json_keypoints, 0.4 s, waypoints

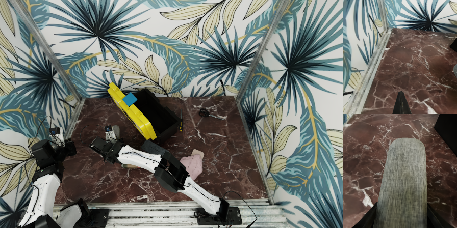R 332 215 102, 66 25 -71, 31 -95 -4, 61. L 312 411 181, 86 14 -48, 17 -99 0, 0. Camera -86 -82 925, 60 -1 -80, -1 -100 0
{"right": {"points": [252.3, 185.7, 186.4, 319.4, 254.1, 103.5, 344.6, 176.7, 100.1]}, "left": {"points": [208.1, 393.7, 238.5, 313.5, 401.2, 180.8, 310.2, 420.9, 180.7]}}

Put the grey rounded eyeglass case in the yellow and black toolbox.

{"right": {"points": [225.7, 178.0, 280.9, 298.4, 249.4, 208.2, 323.4, 182.9, 202.8]}, "left": {"points": [208.1, 393.8, 238.5, 313.5, 401.4, 180.8, 310.1, 421.1, 180.7]}}
